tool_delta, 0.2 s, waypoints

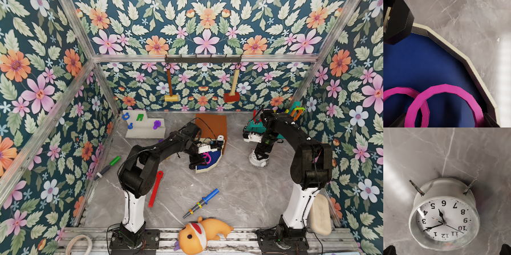R 358 801 501, 0 100 0, 50 0 87, 93. L 58 818 471, 56 82 5, 9 0 -100, 65. Camera 889, 0 77 64, 100 1 0

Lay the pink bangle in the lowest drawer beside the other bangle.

R500500500500500500501 L496494513501501500459
